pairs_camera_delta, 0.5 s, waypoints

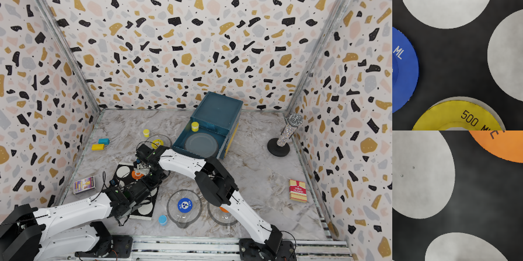R -208 262 890, -35 74 57, 55 -32 77, 0. L -293 316 843, -25 30 92, 82 -44 36, 62. Camera 866, 0 -64 -77

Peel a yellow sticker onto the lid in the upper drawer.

R: position x=+2 y=+8 z=+7 rotation rx=-0.2 ry=+0.9 rz=-0.6 | L: position x=+0 y=-18 z=-19 rotation rx=-0.9 ry=+0.0 rz=-0.1 grip=-6
